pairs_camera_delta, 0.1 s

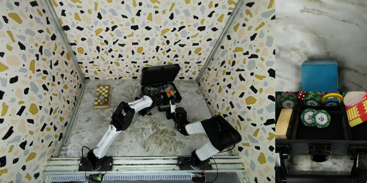R 248 137 942, -19 -38 90, 98 -15 14, 47. L 37 164 982, -28 40 87, 72 -51 47, 49. Camera 877, 2 -65 -76

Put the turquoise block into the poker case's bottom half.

R: position x=+0 y=+0 z=+0 grip=-1 | L: position x=-5 y=+4 z=+9 rotation rx=-0.4 ry=-0.2 rz=+0.6 grip=+1
